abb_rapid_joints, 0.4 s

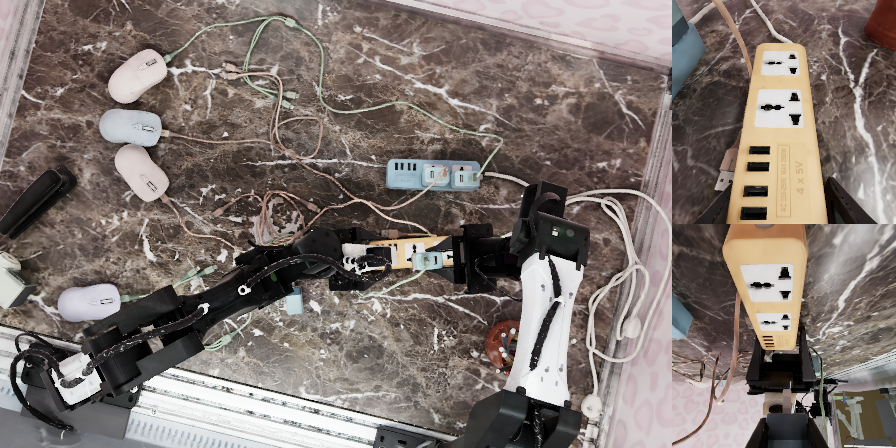R joints -3 116 94 -84 -39 64, 332 -214 129, -20 64 -74, -95 -30 0, 26. L joints -48 128 66 28 21 13, 316 -140 14, 24 -81 -54, -95 -30 3, 60. Camera 305 -52 1169, 4 0 -100, 24 -97 1
T_ROB_R: MoveAbsJ [-3.1,116.0,93.8,-84.4,-39.0,63.7], vmax, fine, tool0;
T_ROB_R: g_MoveTo 26.0;
T_ROB_L: MoveAbsJ [-48.5,127.7,65.7,27.8,21.0,12.6], vmax, fine, tool0;
T_ROB_L: g_MoveTo 59.9;

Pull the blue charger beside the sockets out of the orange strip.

T_ROB_R: g_MoveTo 0.0;
T_ROB_L: MoveAbsJ [-48.0,117.3,63.4,24.7,21.9,12.1], vmax, fine, tool0;
T_ROB_L: g_MoveTo 60.0;
